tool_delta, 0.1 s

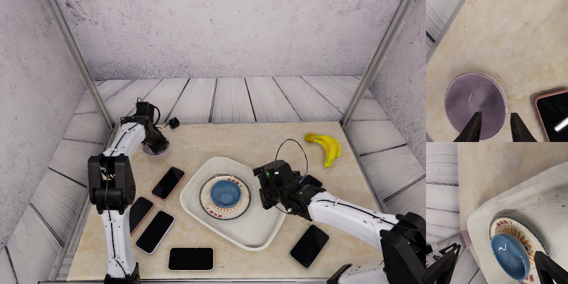R 145 754 475, -29 67 68, 27 74 -62, 87. L -230 775 679, 16 89 43, 62 25 -74, 32. Camera 885, -2 75 66, 100 2 0

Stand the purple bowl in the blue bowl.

R500500500500500500501 L493506517496499499500
